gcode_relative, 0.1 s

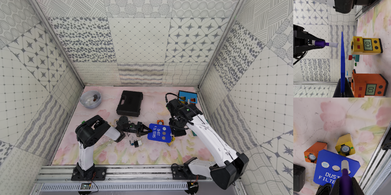R 181 -206 201, 7 5 -100, -98 -17 -7, 20. L 218 -71 125, -16 -99 0, -3 0 -100, 3. Camera -106 -40 878, 63 -1 -78, -1 -100 1

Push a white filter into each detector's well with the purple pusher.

T1 G91 G1 X-0.3 Y-0.2 Z-0.1 A0.0 B0.0 C0.0 S5.8
T2 G91 G1 X-0.2 Y2.3 Z0.7 A0.0 B0.0 C0.0 S0.0
